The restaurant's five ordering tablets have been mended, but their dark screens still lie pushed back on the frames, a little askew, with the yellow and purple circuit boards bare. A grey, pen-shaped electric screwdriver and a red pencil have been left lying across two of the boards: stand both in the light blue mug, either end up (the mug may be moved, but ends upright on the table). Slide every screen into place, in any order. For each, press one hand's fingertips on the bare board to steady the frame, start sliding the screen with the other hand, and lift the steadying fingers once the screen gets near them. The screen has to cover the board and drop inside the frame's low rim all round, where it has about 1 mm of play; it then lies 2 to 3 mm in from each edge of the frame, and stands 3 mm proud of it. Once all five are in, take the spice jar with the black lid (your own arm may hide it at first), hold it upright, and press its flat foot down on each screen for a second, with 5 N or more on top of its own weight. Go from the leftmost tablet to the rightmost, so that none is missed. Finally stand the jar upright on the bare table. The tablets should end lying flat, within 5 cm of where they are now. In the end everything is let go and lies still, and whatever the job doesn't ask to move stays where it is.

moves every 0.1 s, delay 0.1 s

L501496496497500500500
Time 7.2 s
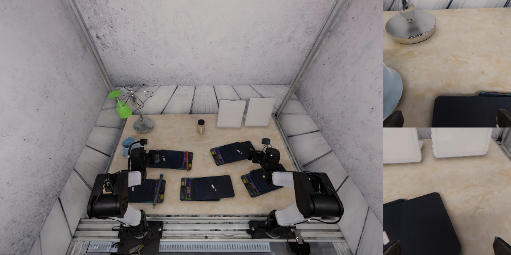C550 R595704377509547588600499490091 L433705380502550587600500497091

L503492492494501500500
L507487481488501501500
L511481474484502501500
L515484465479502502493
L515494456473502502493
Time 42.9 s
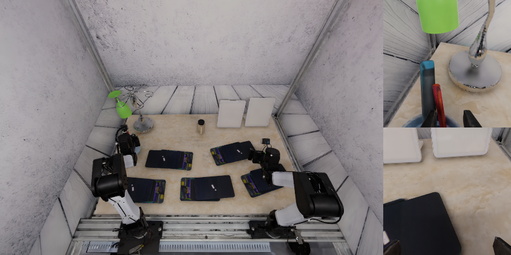C550 R595704377509547588600499490091 L403694401472536589596500529026

R473493490498491499500 L509491474
R463492485498488498500 L511481467
R468496485498490498500 L510478472503500501500
R467502482496489497500 L510480472
R466505481494489497500 L511487469
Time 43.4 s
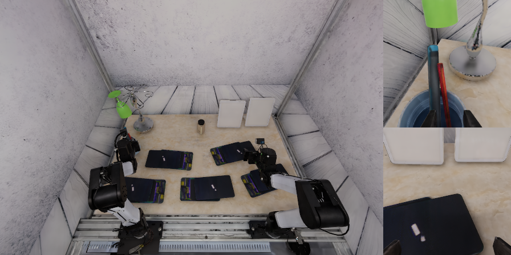C550 R584700375499546589600499501091 L405691391472535590596500529026

R460503479494487496500 L513491462
R472502484496491497500 L510491473
R474504483496491496500 L506495485498500500500
R472505482496491496500 L502502492496500499500
R464503480496488495500 L501507492494500499500
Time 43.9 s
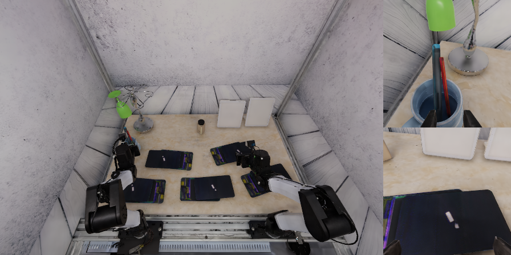C550 R570699370486549586599497517091 L408687381473534590596500529026

R474502484497491496500 L501504493495500499500
R476502485496492496486 L501502491495501499500
R473501485497492496486 L501502490494502499500
R463498483497489496492 L501502488492503499500
R472495489499492497500 L501501490494502499500
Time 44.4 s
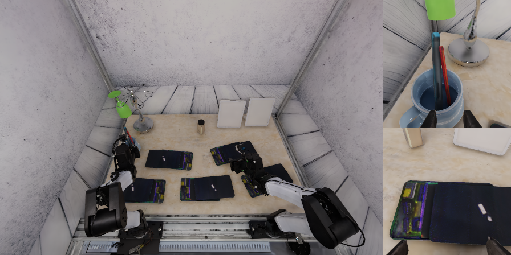C550 R556701363475554580594496533078 L409689379474540588596501528026

R474492492500493497480 L501502489492503499500
R472492491500492497480 L501502488491504499500
R463493487499489497489 L500502486490504498500
R472494491499492498500 L500497490493504499500
R473497492499493497480 L501498490492504499508
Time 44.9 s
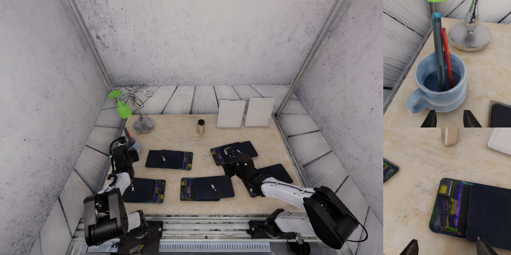C550 R542700358464556575588494547058 L408692374476549584597502526026

R471500490498492496480 L502500488491505499508
R462500486497489496489 L501501486489505498505
R472498490498492497500 L501498489492504498500
R473498491498492497480 L502499489491504498519
R469500489498491497480 L503502487491505498519
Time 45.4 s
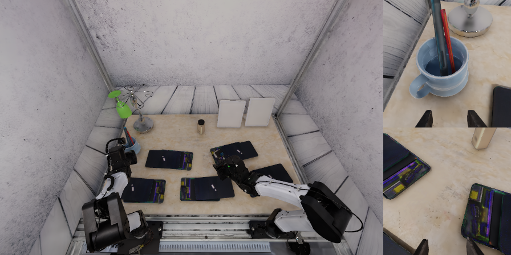C550 R530699354456559568581493558034 L407694370480559578598504522037

R460501485498488497489 L502502485489505498511
R470500489498491497500 L501499489492504499500
R471500489498491497481 L502499489492505498519
R467500488498490497481 L502501488491505498519
R458501484498487497494 L501503485490505498511
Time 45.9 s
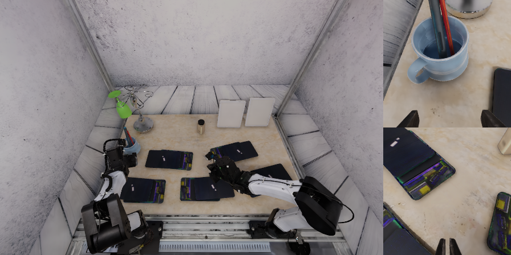C550 R518699350450561561573493568003 L407697365484568571598505517065

R469501487498489497500 L502500489492504498500
R470501487498489497500 L503503489491505498519
R468501486497488497500 L503504488490505498519
R459502483497486497500 L502506487489505497510
R468503484498488497500 L502506489491504497500
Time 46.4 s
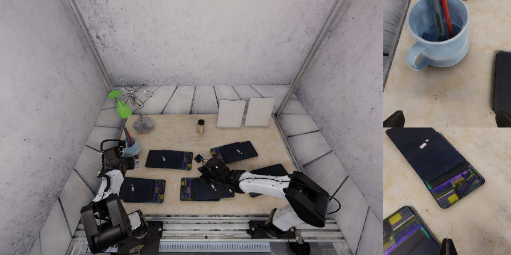C550 R504699345443564552563493577000 L407699362488576564599505513089

R469504484498488497500 L503509488490504497500
R467505484497488497500 L503509488489505497500
R458505482497485497500 L502510488488505497500
R468504484498488497500 L502506491491504497500
R470505483498488497500 L503508490490504497500
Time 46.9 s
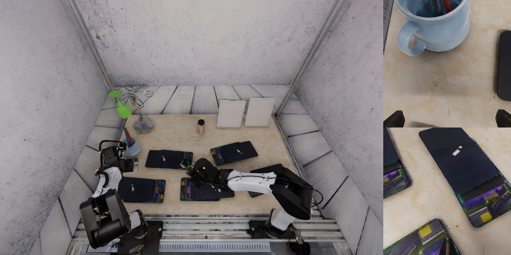C550 R491700341438566542552494585000 L406703358491583556599505508089

R468506483497487496500 L503509490489504496500
R459507481497485496500 L502511489488505496500
R469507484497488497500 L502508491490504497500
R471510482497488496500 L503509490490504497500
R470512481497487496500 L504509491490504497500
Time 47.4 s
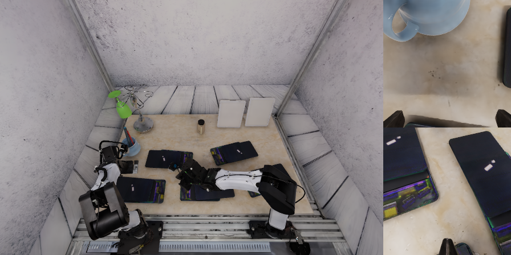C550 R477701337433568532539495592000 L406707356494589546600504504089

R460512479497485496500 L503512491488504497500
R471510481497487497500 L502508492490503497500
R475513482497488496500 L501507493491502498500
R479515485497489496500 L501505494492502498500
R476515486498489496500 L501505494492502499500
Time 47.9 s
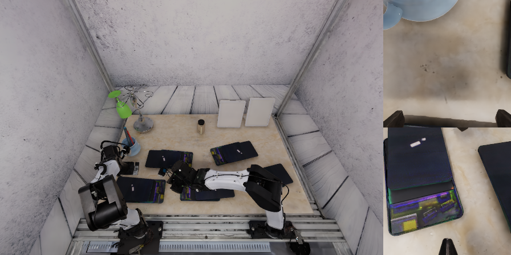C550 R466704332432570521526497596000 L407712354499593537600502499089

R479516484497489496500 L501505494492502499500
R484514485498490497500 L501503494493501499500
R489513488498491497500 L501502495494501499500
R492513490498493497500 L501501495494501499500
R493513491498493498500 L502501495494501499500
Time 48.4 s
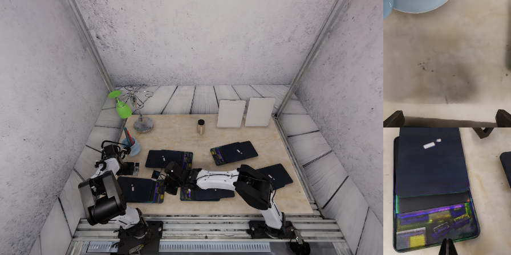C550 R458708329431572513516498599000 L406714354500595531600501497089

R494513491498494498500 L502501495494501499500
R494513491498494498500 L502501495495501499500
R493512492499494498500 L501501495495501499500
R493510493499494499500 L502501495495501499500
R495508493499495499500 L502500496495501499500
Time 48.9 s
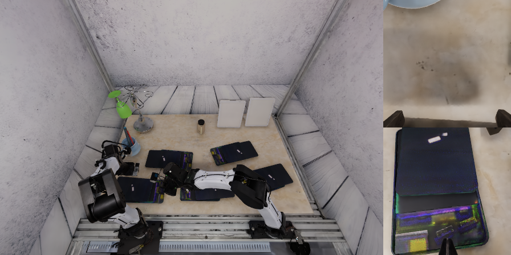C550 R456712328432573509512499599000 L406716354500596529600501496089

R496506493499496499500 L502499496496501499500
R496504494499497499500 L501498496496500499500
R496503494499497499500 L502498495497500499500
R497504494499497499500 L502498496497500499500
R498505494499497499500 L502499496497500499500
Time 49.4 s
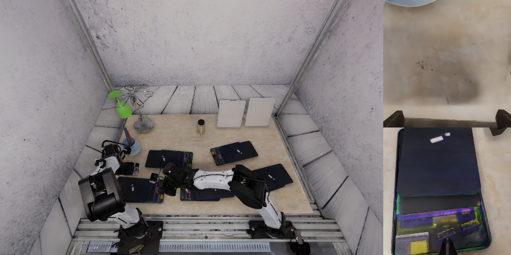C550 R455712328432573508511499599000 L406716353501596527600501496089

R499506495499497499500 L501499497
R500505496 L501499498
R500502499 L501501498
hold
R499498500
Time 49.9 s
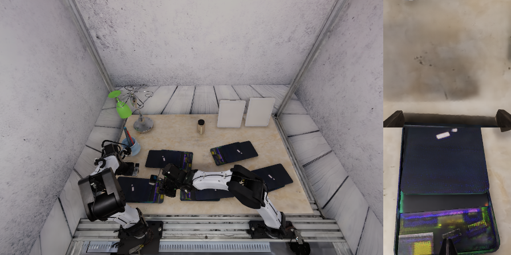C550 R455714327432573505508500600000 L406715352501597525600500496089

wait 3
R500505501 L499504501
R499510501 L499508501
R499515502 L498511501
R498518502 L498513501
R500516501500501500500 L498514499
